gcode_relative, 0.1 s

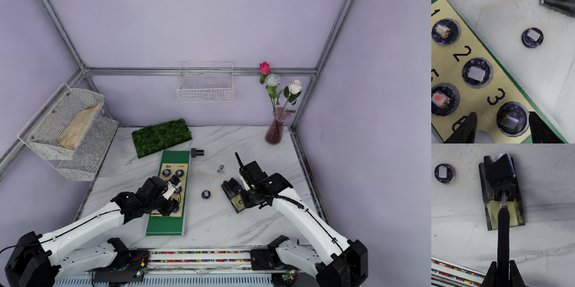R 194 -200 152, 27 10 -96, 32 -95 -1, 12. L 213 123 102, 43 -36 -83, -65 -76 -1, 57. Camera -126 -59 897, 63 -1 -77, -1 -100 0

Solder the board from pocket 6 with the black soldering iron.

T1 G91 G1 X-2.7 Y-1.0 Z2.8 A0.0 B0.0 C0.0 S0.0
T2 G91 G1 X0.0 Y0.0 Z0.0 A0.0 B0.0 C0.0 S58.0
